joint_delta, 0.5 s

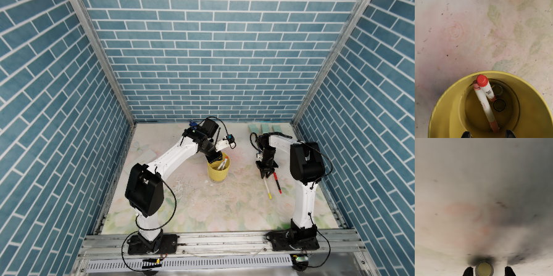R joints 8 126 88 -74 -1 3, 311 -252 17, -36 -3 -93, 9 -100 0, 23. L joints -34 104 93 -52 18 32, 332 11 190, 18 -50 -85, -94 -33 -1, 26. Camera -121 89 876, 64 -3 -77, -2 -100 1

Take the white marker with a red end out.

R499462549396501499501 L500500500500500500501
